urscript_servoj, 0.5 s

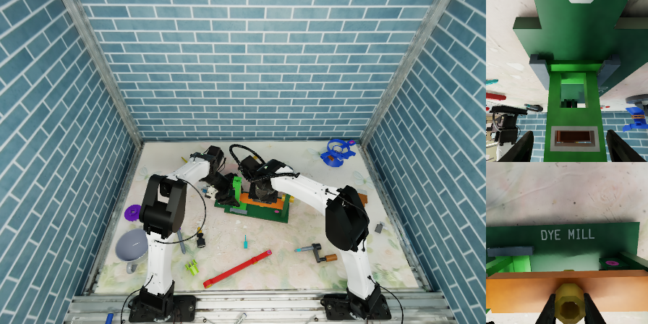R joints 43 122 103 -62 13 54, 355 -25 98, 26 -5 -96, -20 -98 0, 26. L joints -18 122 92 -53 42 -100, 372 68 85, -12 -66 -74, 98 -17 -1, 72. Camera -126 62 903, 64 -1 -77, -1 -100 1
servoj([0.7501, 2.1339, 1.8039, -1.0805, 0.2278, 0.9382]) # right
rq_move(185) # right
servoj([-0.3098, 2.1372, 1.6050, -0.9213, 0.7302, -1.7536]) # left
rq_move(62) # left

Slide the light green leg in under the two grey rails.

servoj([0.7541, 2.1381, 1.8092, -1.0851, 0.2241, 0.9396]) # right
rq_move(223) # right
servoj([-0.2661, 2.1320, 1.6372, -0.9879, 0.7395, -1.6887]) # left
rq_move(63) # left
